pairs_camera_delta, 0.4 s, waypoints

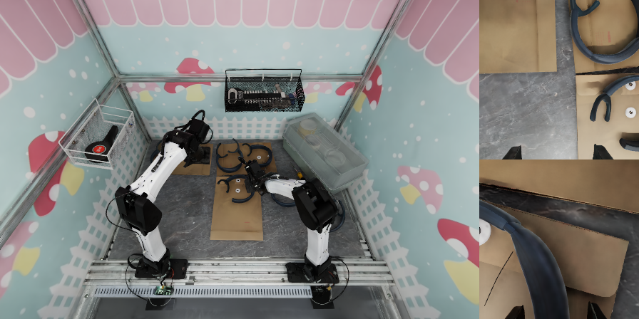R 67 133 1026, -14 16 98, 96 -20 17, 41. L -168 0 872, 2 24 97, 100 3 -3, 48. Camera 914, 1 -63 -78

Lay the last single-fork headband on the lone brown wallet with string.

R: position x=+67 y=-39 z=-110 rotation rx=+4.3 ry=+2.0 rz=+5.9 grip=+1 | L: position x=+129 y=+37 z=+14 rotation rx=+3.4 ry=+7.9 rz=+2.6 grip=-1
